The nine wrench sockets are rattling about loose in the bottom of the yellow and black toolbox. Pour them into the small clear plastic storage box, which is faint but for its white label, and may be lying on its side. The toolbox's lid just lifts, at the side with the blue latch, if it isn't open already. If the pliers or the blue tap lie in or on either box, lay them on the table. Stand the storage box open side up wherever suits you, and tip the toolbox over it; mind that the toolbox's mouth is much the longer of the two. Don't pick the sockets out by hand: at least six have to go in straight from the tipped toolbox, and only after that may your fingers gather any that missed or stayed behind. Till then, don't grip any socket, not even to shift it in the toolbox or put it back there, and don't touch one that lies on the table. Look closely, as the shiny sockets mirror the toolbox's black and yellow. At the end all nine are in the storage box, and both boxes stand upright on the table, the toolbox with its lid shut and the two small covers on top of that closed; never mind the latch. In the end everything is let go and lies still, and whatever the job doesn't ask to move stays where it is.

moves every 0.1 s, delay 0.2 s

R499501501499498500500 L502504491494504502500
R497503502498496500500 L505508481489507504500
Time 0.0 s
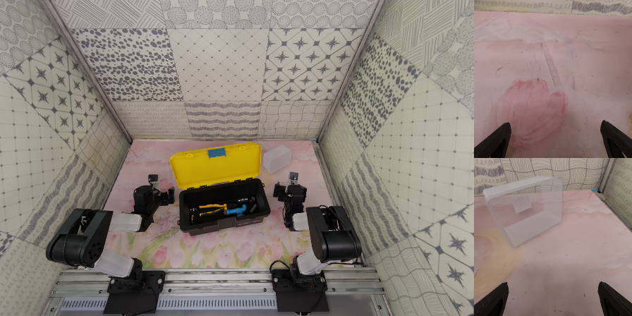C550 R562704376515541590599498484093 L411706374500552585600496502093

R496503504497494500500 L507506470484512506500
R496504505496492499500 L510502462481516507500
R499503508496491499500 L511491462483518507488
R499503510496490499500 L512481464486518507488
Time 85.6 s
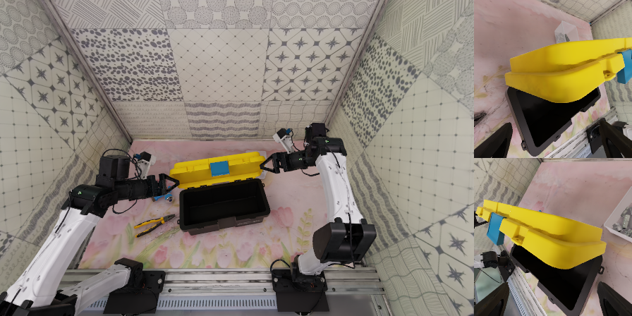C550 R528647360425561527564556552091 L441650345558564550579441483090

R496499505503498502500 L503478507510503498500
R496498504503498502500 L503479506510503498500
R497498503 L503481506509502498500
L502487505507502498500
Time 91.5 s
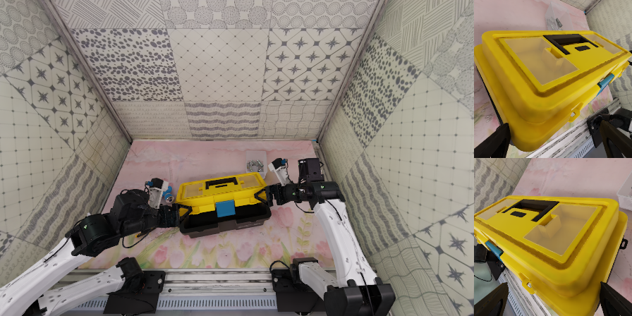C550 R524663338430563533569551550092 L453660324559563551580444477091

R494520497503495507500 L509505505507497491500
R494515499502495507500 L508500508507497491500
R494512500502496507500 L508497509507497491500
R494511499501496507500 L508497509507498492500
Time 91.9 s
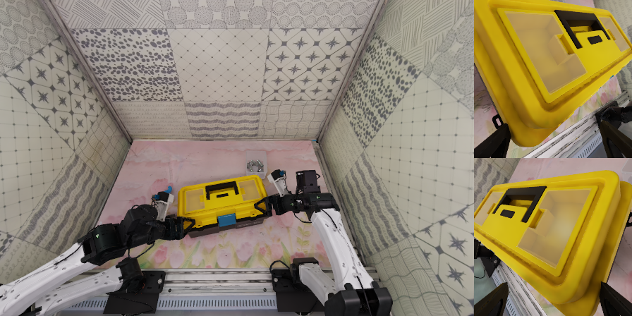C550 R525673335430564532570552550092 L454671320558565549580445477092

R494508499501496507500 L507494509507498492500
R494506498500496507500 L507492509507498492500
R494505498500496507500 L506491509507498493500
R494505497500496507500 L506491509507499493500
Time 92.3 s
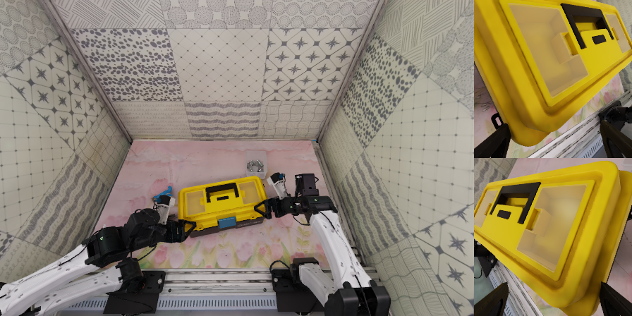C550 R525677334430564531570552549092 L454675319558565549580445478092

R496505498500496507500 L504491509507499493500
R498505499500496507500 L502492509507499493500
R500507499499496507500 L500493509506499493500
R499507499499496507500 L500493509506499494500
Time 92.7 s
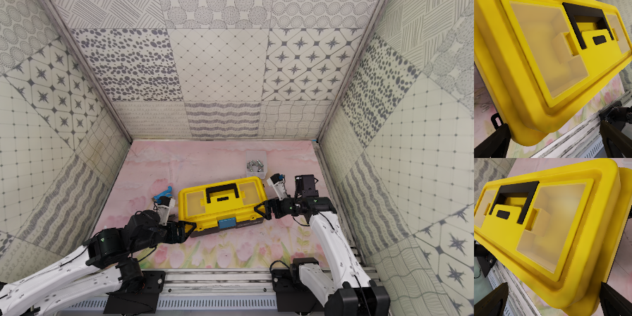C550 R525678334430564532569552550092 L454676319559564549580444478092

R499507500499496506500 L501494508505499496500
R498507499498497505500 L501494508505499497500
R498507499498497505500 L500494509505498497500
R498507499497498505500 L500494509505498497500
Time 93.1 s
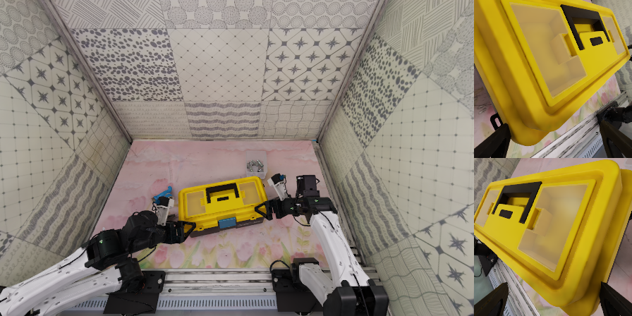C550 R525678334428562531568552552092 L454676319560562549578442477092

R498507499497498505500 L500494509505498497500
R498507499497498504500 L501494508505499497500
R498507498497498504500 L501494507505499497500
R498507497497498503500 L501494507505499497500
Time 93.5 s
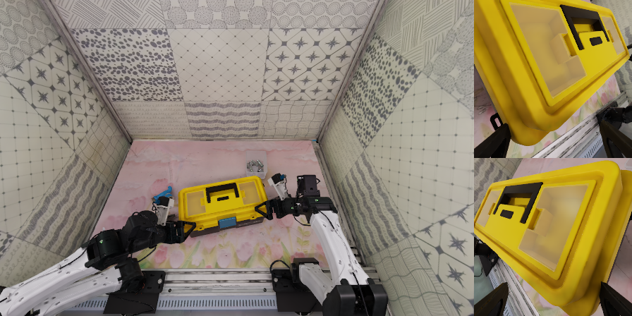C550 R525678335427561531567553552092 L454676319561562550578442477092

R498507496496499502500 L501494507505499498500
R498507496496499502500 L500494507504499498500
R498507496496499502500 L501494506504499498500
R498507496496499502500 L501494506504499498500
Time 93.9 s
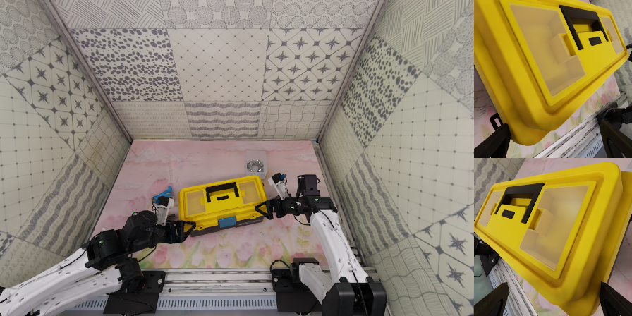C550 R525678335426560531566553553092 L454676319561562550578442477092

R498507495496499502500 L501494506504499498500
R498507495495499502500 L501494506504499498500
R498507495495499502500 L501494505503499498500
R498507495495499502500 L501494505503499498500
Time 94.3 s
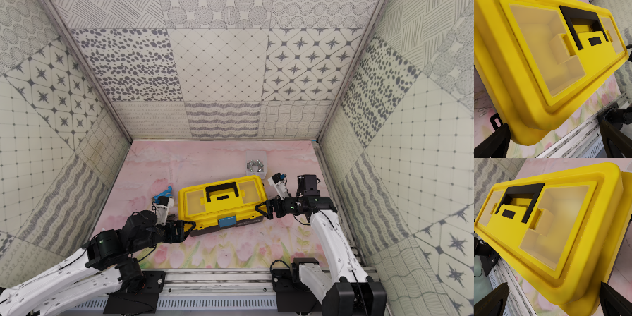C550 R525678336426559532566553554092 L454676320561561551578442476092

R498507494495499502500 L501494505503499498500
R498507494495499502500 L501494505503499498500
R498507494495499502500 L502494504503499497500
R498507494495499502500 L502494504503499497500
R499507494495499502500 L501494504503499498500
R498507494495499501500 L501494505503499498500
R498507494495499501500 L502494505503499498500
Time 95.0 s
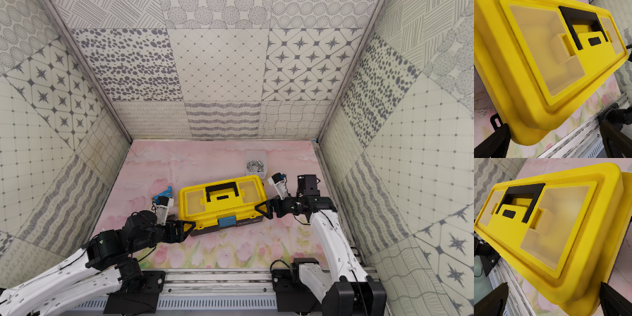C550 R525678336426559532565553554092 L454676320561561551578442476092

R504508489495497501500 L495499498501502500500
R509508485494494501500 L488503491499505501500
R519504487494495501500 L480500487498506501500
R526502490493497499500 L474500485498506502500
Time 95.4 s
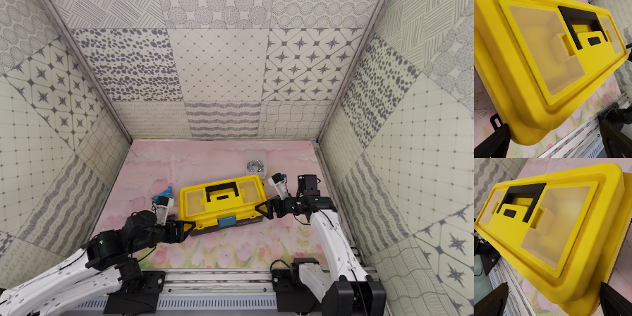C550 R525678335424558531564553556092 L454676320562561550578442475092

R529501494494500496500 L470504484497505505500
R527503497496501493500 L471513484494503510500
R524506500498502491500 L474516487492500511500
R522508501497503489500 L477514490493498510500
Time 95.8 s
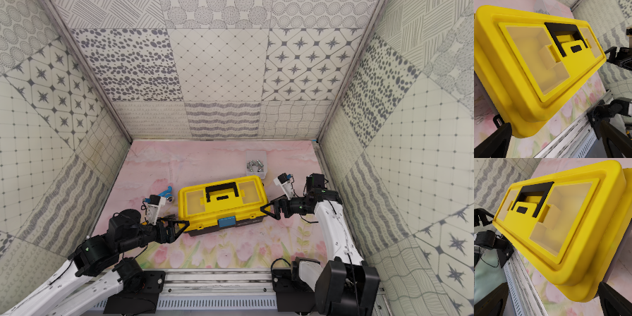C550 R529675334418552524555561556092 L450670319570551550570437467092

R522509504497504489500 L476512493494495509500
R521509506497504488500 L477511494494494509500
R522510506497505488500 L478511494494493509500
R522511506497505488500 L478512495493492509500
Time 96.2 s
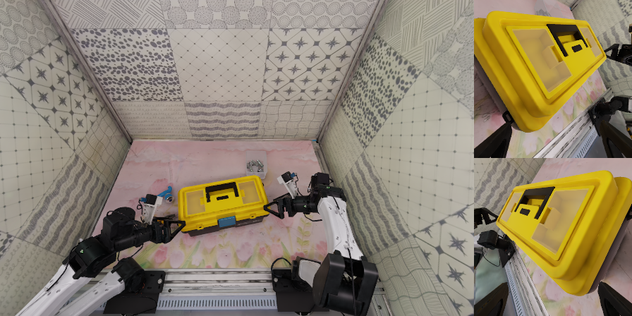C550 R531674334417550525554561557092 L448669319570552549570438466092

R522511506497506488500 L477513496493492508500
R521512505496505489500 L477514497493491509500
R519513503496505489500 L480515494493493509500
R518513502496504489500 L483515491492495509500
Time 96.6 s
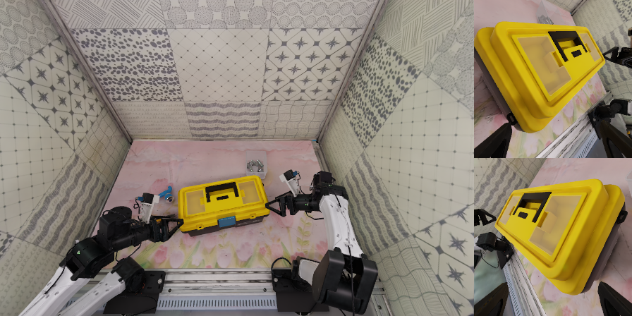C550 R533673336418550527556560557092 L446667320568550553571438467091

R517513501496504488500 L483516492492495509500
R516513501496504488500 L483517492492495509500
R516513501496504488500 L484518491492495509500
R515514501496503489500 L484518492492495508500
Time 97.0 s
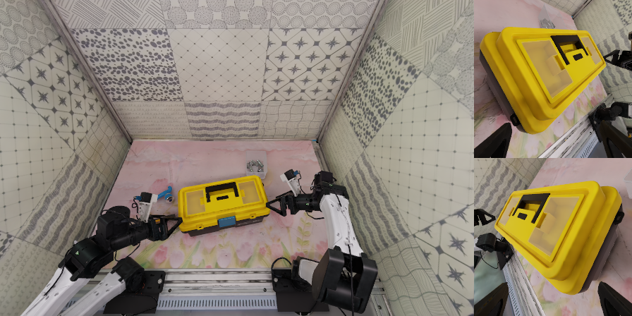C550 R533672336418550527556560557092 L445666320568550554571438468091

R513514500495503489500 L486518492492496508500
R511514499496502490500 L489517493493497507500
R508512499497501492500 L492515493493498505500
R506509499498501494500 L495512494495499504500
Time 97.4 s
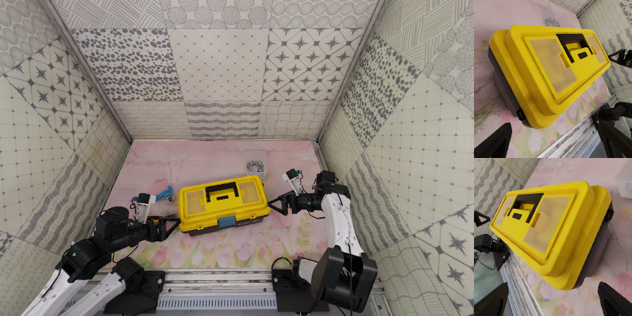C550 R535673337420553529559559555092 L443667320565553554574440471091

R504506499498500496500 L497508495496500502500
R502504499 L499504497
L500502499
hold
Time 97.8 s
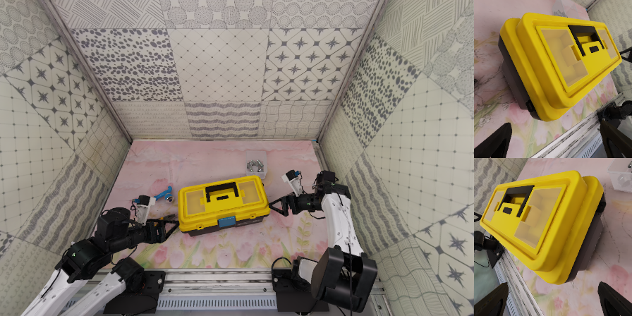C550 R537675336424559528563557553092 L441671318562558553577442475091

hold
L502499500
L502499499
L502499499
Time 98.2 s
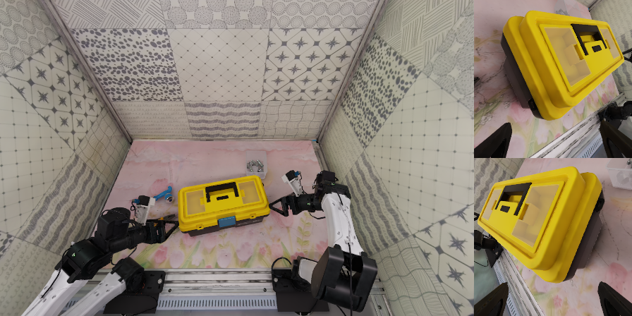C550 R537676336424560527564556553092 L441671318561559553578442476091

L502499499
L502500500
hold
hold
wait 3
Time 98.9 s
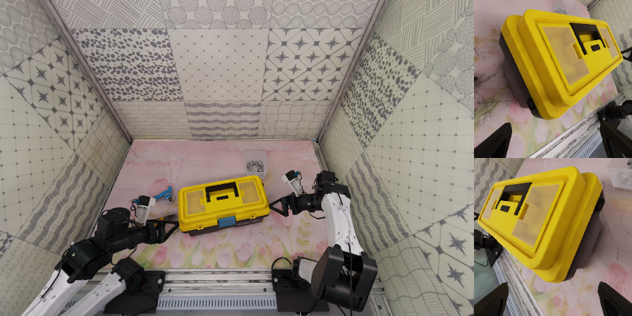C550 R537676336424560527563556553092 L441671318562559552577441475091

hold
hold
hold
hold
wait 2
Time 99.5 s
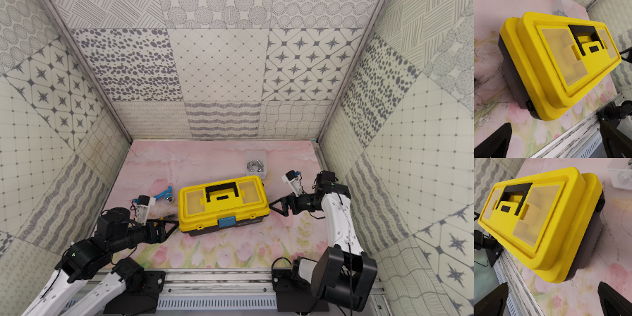C550 R537676336424559527563557553092 L441670318562558553577441475091

done
